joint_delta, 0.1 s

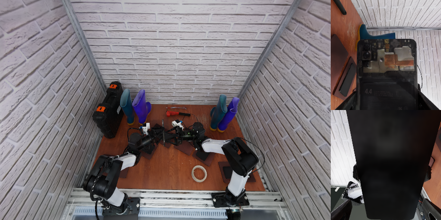R joints 29 107 51 57 -63 90, 313 34 215, -2 100 0, 1 0 -100, 93. L joints -20 93 34 59 41 -89, 351 63 209, 49 -87 -1, 1 0 100, 73. Camera -78 74 936, 64 -4 -77, -6 -100 1

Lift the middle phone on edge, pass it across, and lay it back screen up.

R511519517495522497501 L500500500500500500487
